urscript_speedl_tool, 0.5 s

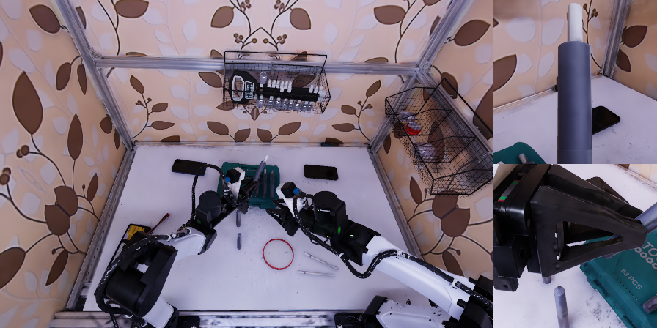R 98 674 387, -75 38 55, 60 3 80, 28. L 38 686 481, 71 -1 71, 70 -13 -70, 13. Camera 909, 2 77 63, 100 -3 0

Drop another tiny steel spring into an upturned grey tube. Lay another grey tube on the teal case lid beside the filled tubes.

speedl(in_tool([-0.090, -0.022, 0.008, 0.19, -0.49, -0.52]), a=5) # right
rq_move(181) # right
speedl(in_tool([-0.039, -0.041, 0.064, 0.45, -0.50, -0.13]), a=5) # left
rq_move(255) # left
